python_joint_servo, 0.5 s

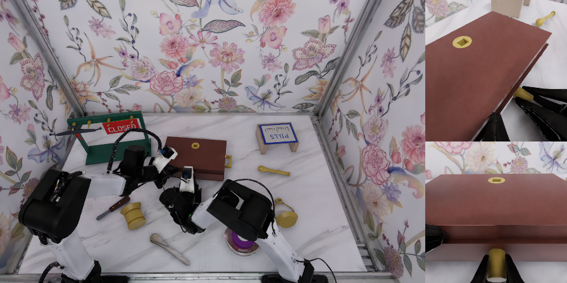R joints 60 129 63 34 61 29, 365 26 35, 96 -10 -26, -10 -99 0, 18. L joints -18 103 46 19 33 21, 383 84 69, 47 -72 -51, -83 -55 2, 0. Camera -144 -53 865, 64 0 -77, -1 -100 0
right.servo_j([1.042, 2.246, 1.095, 0.590, 1.072, 0.511])
right.gripper.move(0.018)
left.servo_j([-0.317, 1.791, 0.800, 0.335, 0.582, 0.361])
left.gripper.move(0.000)

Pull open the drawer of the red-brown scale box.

right.servo_j([1.148, 2.206, 1.045, 0.468, 1.143, 0.641])
right.gripper.move(0.012)
left.servo_j([-0.314, 1.792, 0.808, 0.376, 0.555, 0.354])
